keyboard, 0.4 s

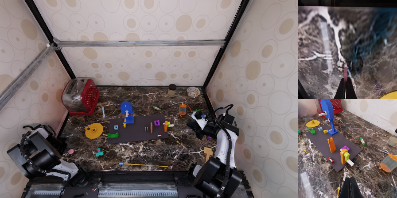R 233 680 370, -69 45 56, 63 -1 78, 0. L -516 845 275, 6 100 0, -1 0 100, 3. Camera 885, 0 77 64, 100 0 0

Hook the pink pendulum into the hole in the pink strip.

L> d2 f9 x3
